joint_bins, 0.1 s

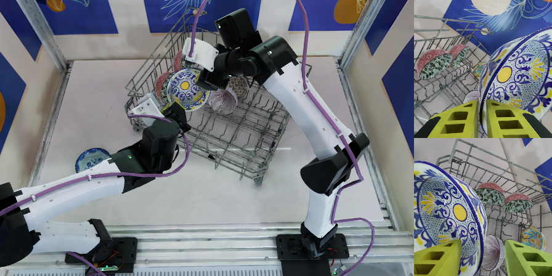R joints 37 107 128 -64 -10 -39, 370 6 359, 47 57 -68, 88 -28 38, 36. L joints -54 70 48 6 -47 -51, 311 82 295, 98 -11 -19, 4 -77 63, 4. Camera -179 -4 938, 52 0 -86, -2 -100 -1

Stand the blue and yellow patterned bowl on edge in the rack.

128 128 128 128 128 128 99 128 128 128 128 128 128 0
